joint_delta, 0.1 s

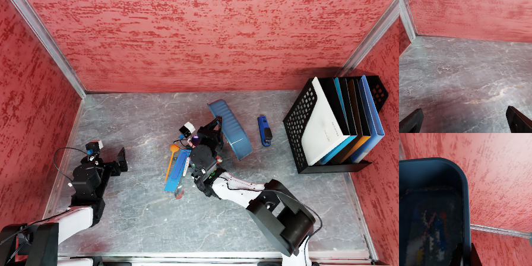R joints 44 119 67 58 68 -110, 454 -81 223, 91 -40 6, 5 26 96, 5. L joints 3 88 21 48 2 -5, 389 313 107, 94 0 -34, 3 -100 8, 90. Camera 51 -7 871, 48 -1 -88, 0 -100 1

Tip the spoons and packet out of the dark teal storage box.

R495516492448488477495
